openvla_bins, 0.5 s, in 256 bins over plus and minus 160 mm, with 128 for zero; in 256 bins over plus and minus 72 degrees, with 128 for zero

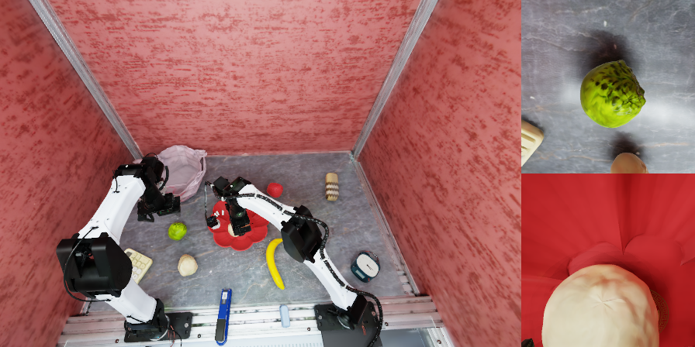R -92 201 870, -8 63 77, -36 -74 57, 88. L -342 154 777, 0 63 77, 97 -20 16, 89. Camera 865, 0 -62 -78

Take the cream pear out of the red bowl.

128 127 127 128 127 128 221 128 128 128 128 128 128 238
